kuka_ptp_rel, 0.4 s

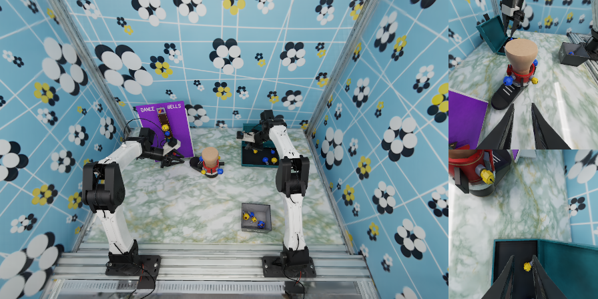R joints 6 137 130 -63 -29 -82, 531 -167 121, 25 51 -82, 96 -2 28, 27. L joints -1 114 89 -49 60 70, 415 153 152, 11 -87 -49, -99 -15 4, 27. Camera -110 -53 880, 63 1 -78, 1 -100 0

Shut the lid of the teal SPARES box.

R: PTP_REL {A1 -0.18, A2 -0.82, A3 -0.39, A4 8.36, A5 13.22, A6 -0.63}
R: GRIP(28.1)
L: PTP_REL {A1 0.00, A2 0.07, A3 0.27, A4 -0.10, A5 0.04, A6 0.01}
L: GRIP(27.7)
